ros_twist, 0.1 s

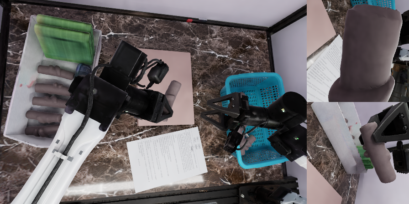R 332 -62 237, 16 96 -25, 39 17 91, 66. L 328 70 240, -18 -80 -57, -25 -52 82, 34. Camera 289 202 702, 13 -22 -97, -2 -98 22

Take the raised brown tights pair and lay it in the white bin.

right_twist: {linear: {x: -0.021, y: -0.061, z: -0.010}, angular: {x: -0.06, y: 0.62, z: -0.34}}
right_gripper: {position: 0.066}
left_twist: {linear: {x: 0.037, y: 0.082, z: -0.024}, angular: {x: 0.18, y: -0.32, z: -0.16}}
left_gripper: {position: 0.000}
